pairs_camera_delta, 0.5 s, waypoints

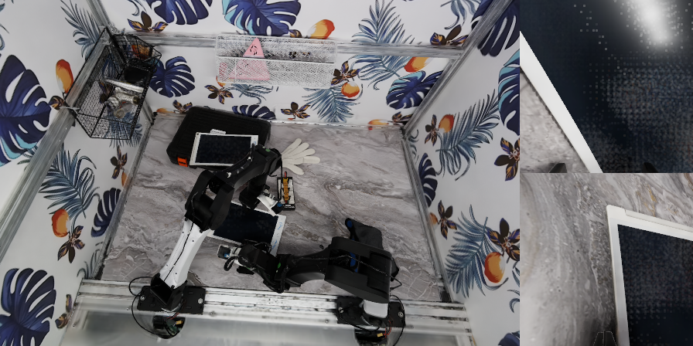R -78 257 922, -59 -12 80, 32 -94 10, 0. L -31 123 1003, -17 72 68, -55 50 -67, 50. Camera 944, 1 -52 -85

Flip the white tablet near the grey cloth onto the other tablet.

R: position x=+9 y=+8 z=+14 rotation rx=-0.5 ry=+2.1 rz=-0.8 | L: position x=-4 y=+1 z=+2 rotation rx=+0.3 ry=-0.7 rz=+0.8 grip=+1
